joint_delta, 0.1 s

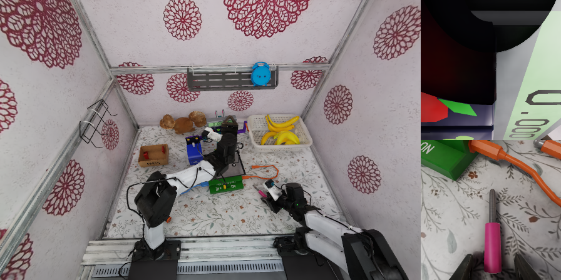R joints 8 60 5 4 -21 -21, 218 -213 14, 56 44 -70, 61 -79 -1, 42. L joints -48 106 78 28 -41 -90, 435 -26 327, 99 -14 2, -2 1 100, 72. Camera -121 67 881, 64 -1 -77, -3 -100 -2

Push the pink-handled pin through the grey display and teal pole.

R500501499503501500499 L500500500500500500458
